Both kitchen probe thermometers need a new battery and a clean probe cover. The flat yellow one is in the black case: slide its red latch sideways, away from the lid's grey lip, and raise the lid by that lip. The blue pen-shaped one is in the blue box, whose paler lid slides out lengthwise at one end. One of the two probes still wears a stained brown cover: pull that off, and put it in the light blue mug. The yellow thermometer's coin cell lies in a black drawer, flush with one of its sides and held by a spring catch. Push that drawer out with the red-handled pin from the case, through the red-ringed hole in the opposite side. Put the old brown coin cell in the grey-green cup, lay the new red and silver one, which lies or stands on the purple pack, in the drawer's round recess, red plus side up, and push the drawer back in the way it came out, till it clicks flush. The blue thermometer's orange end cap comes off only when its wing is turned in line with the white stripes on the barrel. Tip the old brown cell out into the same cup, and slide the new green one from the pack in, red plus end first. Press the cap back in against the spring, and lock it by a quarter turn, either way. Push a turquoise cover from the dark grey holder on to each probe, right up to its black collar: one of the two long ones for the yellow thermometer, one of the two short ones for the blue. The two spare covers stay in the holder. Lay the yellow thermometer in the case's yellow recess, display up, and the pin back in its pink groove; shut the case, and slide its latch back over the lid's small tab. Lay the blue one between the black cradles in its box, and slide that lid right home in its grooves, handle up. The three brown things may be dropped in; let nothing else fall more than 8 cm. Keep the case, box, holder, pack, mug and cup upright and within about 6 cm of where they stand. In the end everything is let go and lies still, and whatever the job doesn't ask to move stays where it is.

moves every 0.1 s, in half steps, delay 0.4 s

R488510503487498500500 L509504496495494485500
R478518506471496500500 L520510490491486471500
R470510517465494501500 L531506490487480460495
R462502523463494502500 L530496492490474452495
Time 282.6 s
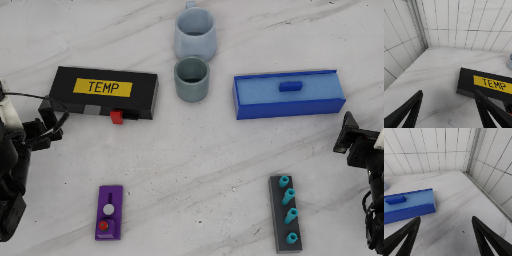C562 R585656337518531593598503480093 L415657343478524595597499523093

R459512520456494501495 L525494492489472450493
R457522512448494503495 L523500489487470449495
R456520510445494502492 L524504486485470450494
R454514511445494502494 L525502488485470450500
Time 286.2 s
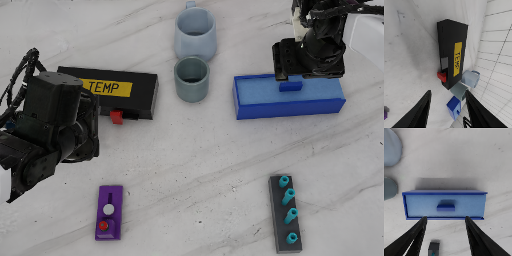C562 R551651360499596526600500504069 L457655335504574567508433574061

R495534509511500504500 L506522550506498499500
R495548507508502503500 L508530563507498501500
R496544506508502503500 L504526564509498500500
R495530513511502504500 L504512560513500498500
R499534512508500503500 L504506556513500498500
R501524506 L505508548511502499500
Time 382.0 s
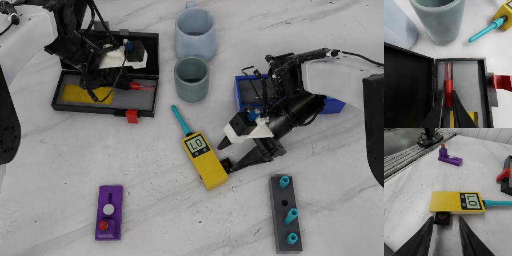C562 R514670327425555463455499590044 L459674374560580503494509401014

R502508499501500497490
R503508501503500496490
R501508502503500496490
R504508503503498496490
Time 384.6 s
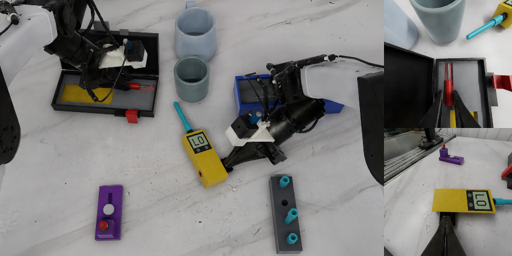C562 R515672325424552461457504590000 L459674374560580504494509401024

R502476499 L500466500
R502474499 L502464504
R500472500 L502464508
R500472500 L503470505
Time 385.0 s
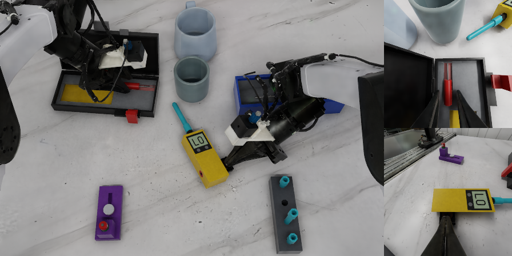C562 R515672325424553461456504590000 L459674373560580503494508401029

R501470497 L503474505
R499468498 L503476505
R499466498 L503474505
R499466498 L503478505
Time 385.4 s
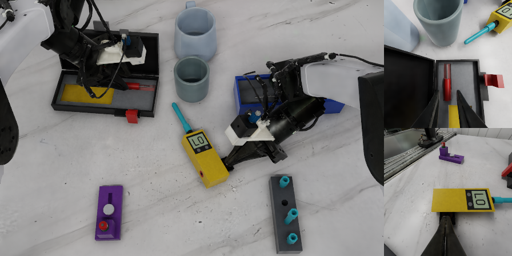C562 R515672326425554461456504590000 L459670373560580503494508401029

R499466498 L503488505
R499466498 L503492505
R499466498501500502540 L503494507
R498468496501502502540 L503500505
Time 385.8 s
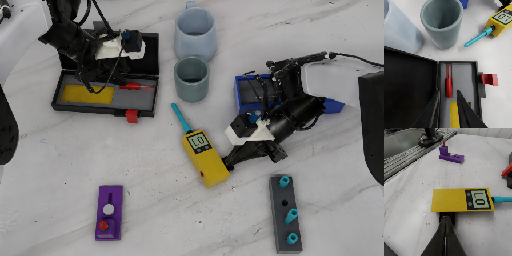C562 R515672326425554461456504590000 L459667374560580503494509401029

R496470497500502504538 L502504504
R496478500500502504515 L503504505
R496486497497502504508 L503504505
R496492497 L504506503
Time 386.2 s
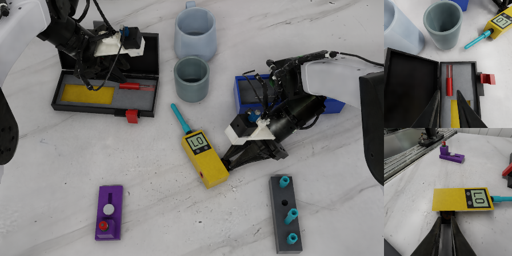C562 R516672326426555461456504590016 L459665374560580504494509401029

R496492500 L502512499
R496494500 L501514497
R496494500 L501514497
R497496499 L501514497
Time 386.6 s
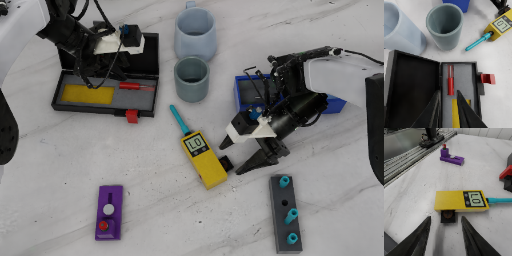C562 R516669326426556462456503590054 L459664375560580505494510401029

L501514497
L501512497
L501510497
L499504498
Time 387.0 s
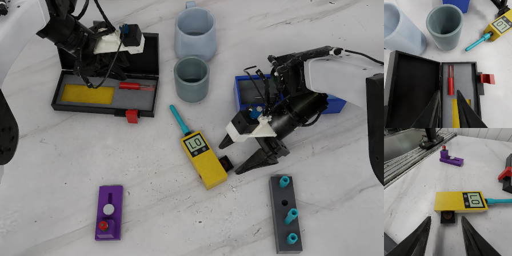C562 R516669326426555462456503590054 L459664374560580505494510401029

hold
hold
hold
R499510503506498488500 L505488478504502498500
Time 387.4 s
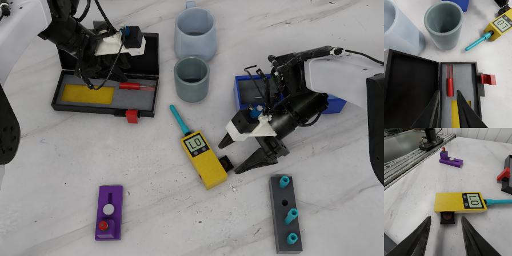C562 R515668326425554462456503590054 L459665374560580504494509401029

R496518506510494480500 L510474455507502497500
R496518506511494481500 L525454437516508492495
R497514508511494486500 L542416449531512485495
R501510511511498490500 L548402470540512481500
R502512514510498493500 L556410473540514477491
R502516513511498495500 L559428465537516476495
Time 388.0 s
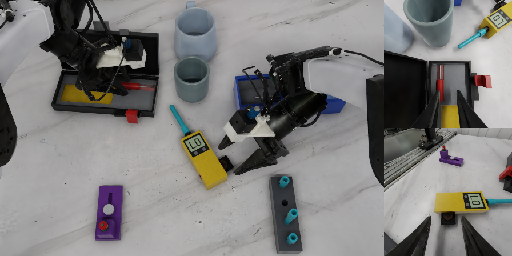C562 R515669325427556461456505590054 L459671367559581498493502400028

R503520510509498496500 L561436460534518475500
R502526508507498497500 L565436455536520474493
R503528507506498495500 L570434456540520472491
R503530505505498496500 L567438459540520472495
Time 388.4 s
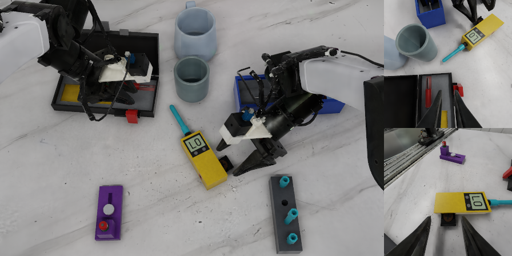C562 R514669325429559462456505589054 L466663357563578502488512402019

R503528505504498494500 L569444458539520470500
R504526503502498495500 L570448460541520469500
R504526503502498495500 L565454460537518471500
R504524503502498495500 L566456457536518469500
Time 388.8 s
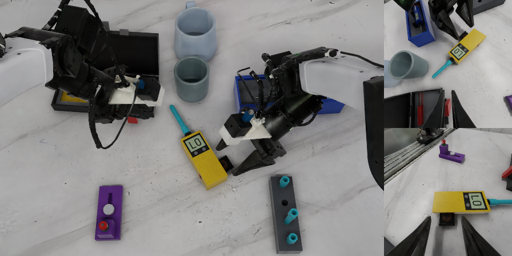C562 R514670325429559463456503590054 L475660347569572503480523405011

R504524503502496495500 L562458463536516469500
R504524503502496495500 L557462466533514471500
R504524503502498495500 L550458478532512474500
R501520502500498496495 L542456486528510475500
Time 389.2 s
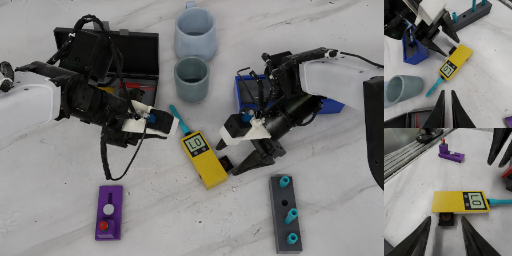C562 R514670326429560463456503590054 L483660338574567503474533409011

R501516502501498497495 L534454493525508479500
R500508500500498500490 L530456492522508481500
R499502503502498499490 L525458492518508482500
R499498503503500501490 L523460491516506483500
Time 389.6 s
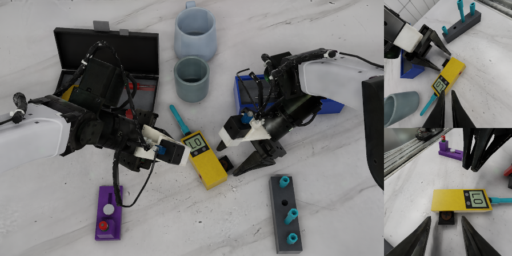C562 R515672326430561463455503589053 L492661329580560503470544415011

R497496504503500501490 L520462490516506483500
R498496501501500502490 L520462490515506484500
R500496500500500500490 L519460493515506486500
R500496500500500500490 L514460498514504487500
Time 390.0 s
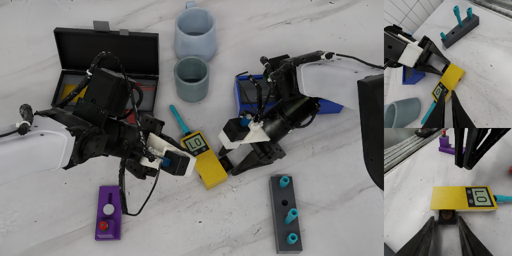C562 R515674326431562462455504589040 L495661326582557503469549419011

R500496500500500500490 L510462497510504489500
R500496500500500500495 L507462501510504489500
R500496500500500500495 L508462503510502489500
R500496500500500500495 L507462501510504489500
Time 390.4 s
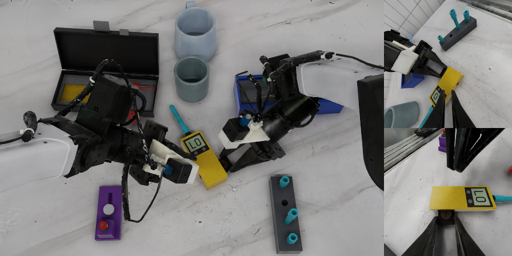C562 R515674326431562463455503589029 L497662324583555503469551420011

R500496500500500500505 L508462503510502489500
L505462502510502489500
L506466504509502491500
L504478503505502493500
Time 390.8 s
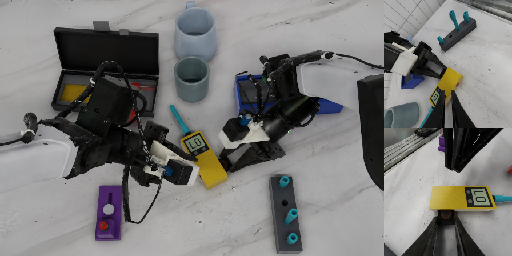C562 R515674326431562463455503589029 L497662324583555502469551420011

L503492501
hold
hold
hold
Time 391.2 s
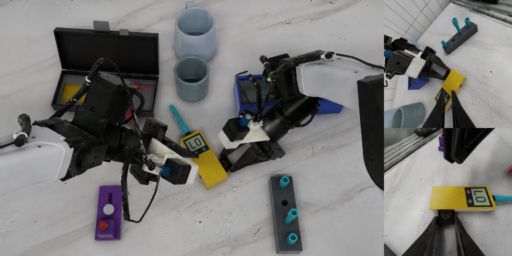C562 R515674326431562463455503589029 L498658324586552504470555422011

hold
hold
hold
hold
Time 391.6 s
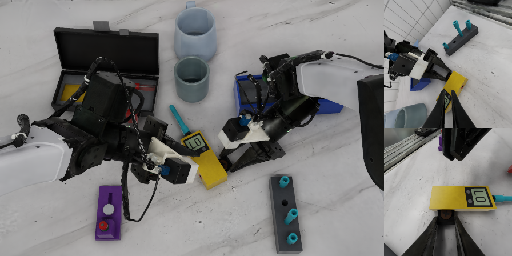C562 R515674326431562463455503589029 L498657324586550504470556423011

L511516504502498499500
L524528508505498496500
L530544508505498496500
L534558506
L521546508
L511526510
L506522513
L503534512
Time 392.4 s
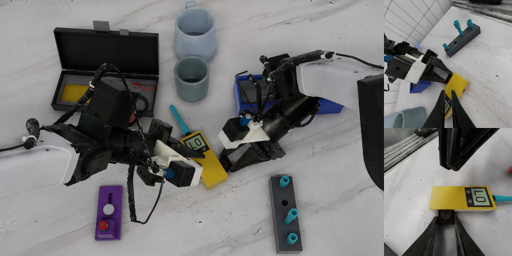C562 R515674326431562463455503589029 L501658324588548504472558424011

L502544508
L500548504498496505500
L498544505
L501540506
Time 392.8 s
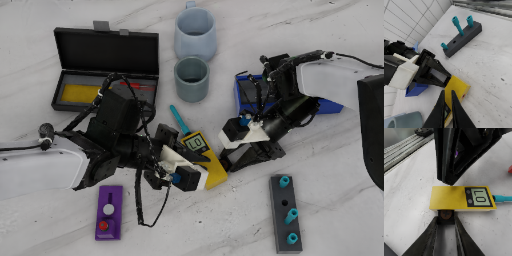C562 R515674326431562462455504589029 L503662324588547504472559424011

L500534504
L498528505
R505500502 L497524504498498505500
R511500504 L497524504498498505500
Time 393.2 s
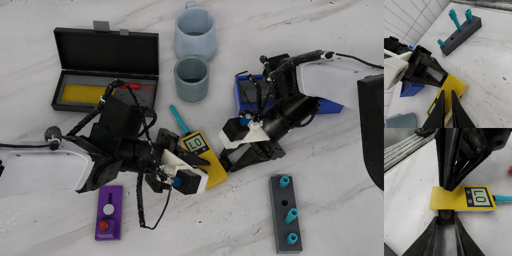C562 R515674326431562462455504589029 L503667324588547504473559424011

R518502509502500495500 L497524504498498505500
R523502511505500491500 L497524504498498505500
R526502512504500489500 L496524502496498506500
R522502509503500492500 L496524500497498508500
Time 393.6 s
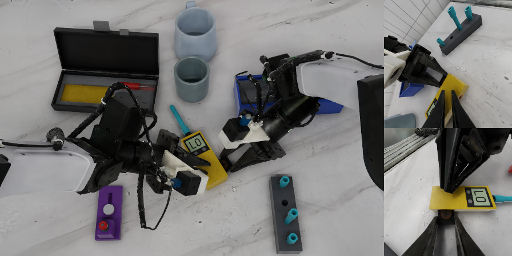C562 R515674326431562462454503589029 L503668324589546504473559424011

R523502511505500491500 L494522501495496509500
R523502511504500489500 L492522497495496509500
R527502514506502488500 L492522497495496509500
R527502514506502488500 L492522497495496509500
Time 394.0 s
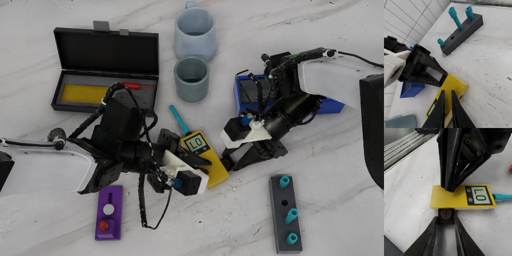C562 R516674327433564463454503589029 L504667325589545504473561425011

R521502512505502491500 L492522497495496509500
R515504508504500494500 L492522497495496509500
R512506506502500495500 L492522497495496509500
R512508506 L492522497495496509500
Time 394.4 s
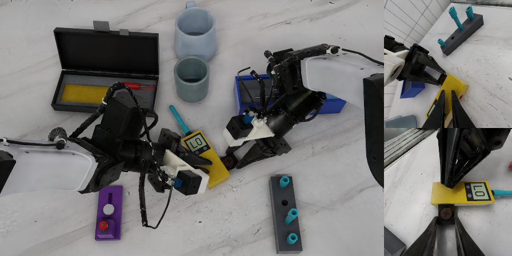C562 R518673328435567464454503589029 L504667325589545504473561425011

R512508506 L492522497495496509500
R509508505 L492522497495496509500
R508506503 L492522497495496509500
R503506501 L492522497495496509500
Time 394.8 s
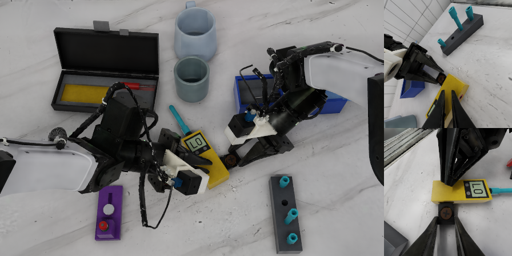C562 R519673328435567464454503589029 L504667325589545504473561425011

L492522497495496509500
L492522497495496509500
L492522497495496509500
R504474503 L494498501500496504500
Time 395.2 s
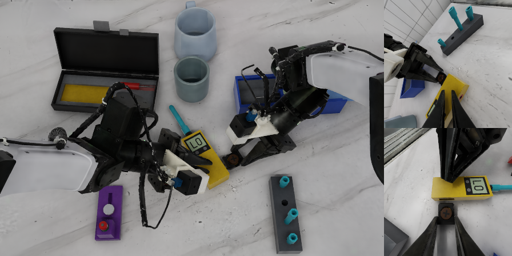C562 R521673329437569465454504589029 L504667325589545504473561425011

R508446503 L496474502505496502500
R500424522507504510500 L497452504505496502500
R493410537516508519500 L497430504507496501500
R479416548523512529500 L498432505505498497500
R466424554526514536500 L505434511508500494500
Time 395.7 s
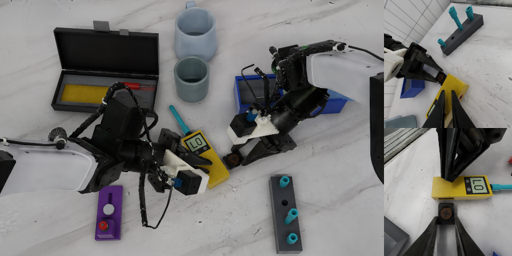C562 R521672329437569465454504589029 L504667325589545504473561425011

R459432562530516539500 L499434507500488496500
R455434568531516543500 L488426503493476499500
R456436570532518544500 L480416501487464502500
R457436572532518544500 L477418493483460502500
